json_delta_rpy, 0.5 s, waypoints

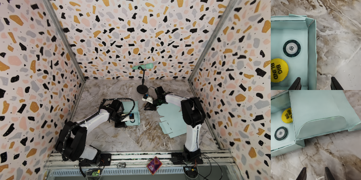R 364 -52 54, -2 73 -69, 95 -20 -25, 26. L 217 113 74, 1 -51 -86, -100 -4 2, 41. Camera -129 63 868, 65 -3 -76, -2 -100 2

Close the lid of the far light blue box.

{"right": {"position": {"x": 19.5, "y": 13.4, "z": -14.4}, "rotation": {"roll": 9.8, "pitch": -12.2, "yaw": 7.3}, "grip": 0.17}}
